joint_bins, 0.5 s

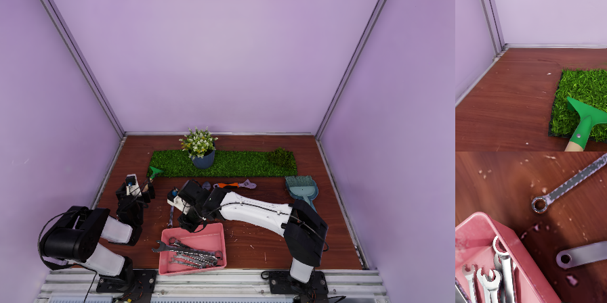R joints 62 100 77 -36 -11 8, 171 98 135, 5 52 -85, 85 -47 -23, 34. L joints -6 90 8 74 -22 4, 344 335 115, 95 28 -14, 27 -96 -12, 93. Camera -132 -65 886, 65 1 -76, 1 -100 -1

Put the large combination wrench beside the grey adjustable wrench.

148 95 84 144 129 89 94 128 128 128 128 128 128 255
